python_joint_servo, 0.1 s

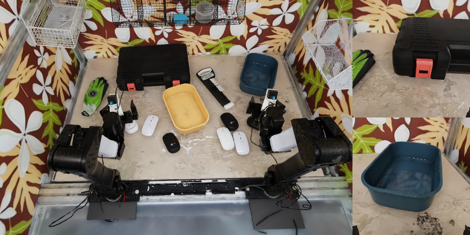R joints 3 86 9 65 16 0, 349 -326 108, 96 -21 -20, -21 -98 5, 95. L joints -6 85 8 66 -11 -4, 349 295 110, 98 8 -19, 8 -100 3, 95. Camera -186 44 869, 52 1 -86, -2 -100 -2
right.servo_j([0.055, 1.497, 0.163, 1.135, 0.287, -0.003])
right.gripper.move(0.095)
left.servo_j([-0.107, 1.487, 0.148, 1.153, -0.193, -0.062])
left.gripper.move(0.095)

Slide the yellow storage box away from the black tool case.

right.servo_j([0.094, 1.407, 0.199, 0.945, 0.293, 0.016])
right.gripper.move(0.055)
left.servo_j([-0.104, 1.454, 0.202, 1.007, -0.183, -0.068])
left.gripper.move(0.055)
